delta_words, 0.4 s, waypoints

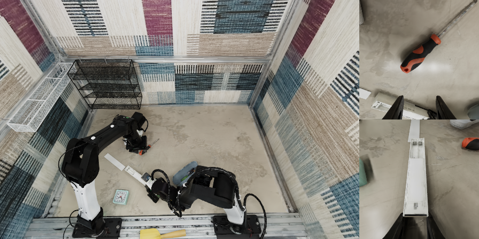R -166 877 292, -69 54 48, 56 -1 83, 28. L -216 814 452, 12 99 -2, 99 -12 10, 43. Camera 890, -1 77 64, 100 1 0

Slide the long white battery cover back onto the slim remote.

R right 0 tipaway 0 close 17 L left 118 up 1 near 7 tipnear 1 ccw 31 tipleft 5 open 1
